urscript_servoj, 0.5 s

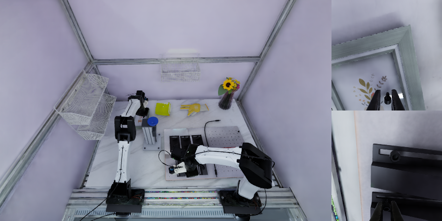R joints 64 100 62 -54 2 -36, 130 -49 43, 0 -5 -100, 98 18 -1, 8. L joints -3 148 133 -61 0 11, 556 274 32, 25 -1 -97, -23 -97 -5, 15. Camera -117 64 879, 65 3 -76, 2 -100 -3
servoj([1.1125, 1.7424, 1.0752, -0.9363, 0.0296, -0.6352]) # right
rq_move(233) # right
servoj([-0.0460, 2.5768, 2.3298, -1.0657, -0.0035, 0.1921]) # left
rq_move(215) # left

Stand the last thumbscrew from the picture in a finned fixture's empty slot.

servoj([1.1125, 1.7452, 1.0751, -0.9328, 0.0296, -0.6352]) # right
rq_move(255) # right
servoj([-0.0491, 2.5880, 2.3364, -1.0546, -0.0033, 0.1864]) # left
rq_move(214) # left
